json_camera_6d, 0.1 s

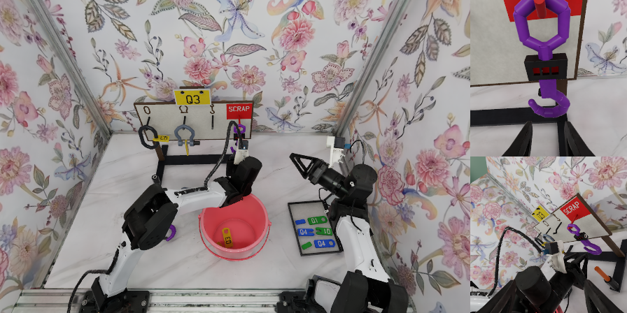R 184 5 720, -74 -55 39, 44 5 90, 69. L 16 -6 923, -4 -59 81, 100 3 8, 35. Camera 880, 1 -64 -77
{"right": {"position": [0.184, 0.005, 0.720], "rotation": [0.510, -0.835, -0.207, 0.440, 0.046, 0.897], "gripper": 0.069}, "left": {"position": [0.016, -0.006, 0.923], "rotation": [0.073, -0.806, -0.588, 0.996, 0.034, 0.078], "gripper": 0.035}}

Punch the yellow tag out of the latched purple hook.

{"right": {"position": [0.184, 0.005, 0.720], "rotation": [0.511, -0.835, -0.205, 0.439, 0.048, 0.897], "gripper": 0.070}, "left": {"position": [0.017, -0.015, 0.900], "rotation": [0.025, -0.792, -0.610, 0.999, -0.005, 0.047], "gripper": 0.035}}
